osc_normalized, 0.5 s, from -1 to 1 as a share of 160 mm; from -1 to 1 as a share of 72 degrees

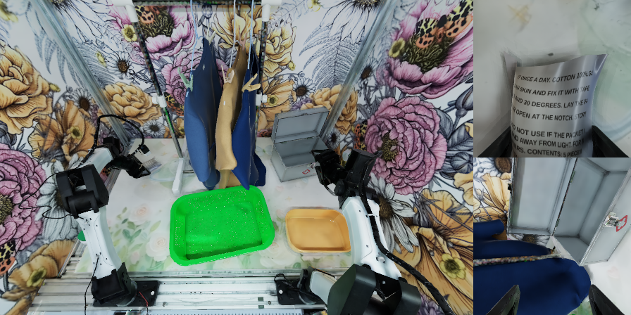R 379 -364 255, 88 19 -44, -35 -36 -86, 70. L 521 402 19, 35 -37 -86, -71 -70 1, 75. Camera -64 -64 795, 65 -1 -76, -1 -100 0

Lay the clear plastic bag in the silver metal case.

[0.000, 0.000, 0.000, 0.000, 0.000, 0.000, -0.51, 0.001, 0.003, 0.004, 0.002, -0.005, -0.002, -0.37]
